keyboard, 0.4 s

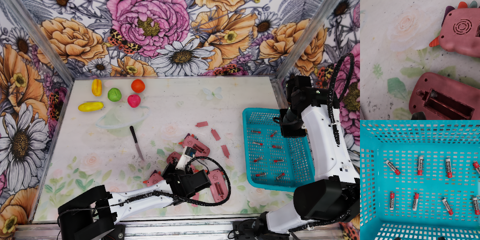R 400 636 301, 29 96 7, -6 9 -99, 30. L -10 767 225, -12 63 77, 87 44 -23, 0. Camera 843, 1 88 48, 100 -1 0

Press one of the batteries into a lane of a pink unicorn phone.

R> x1 L> d20 f1 s7 e2 j3
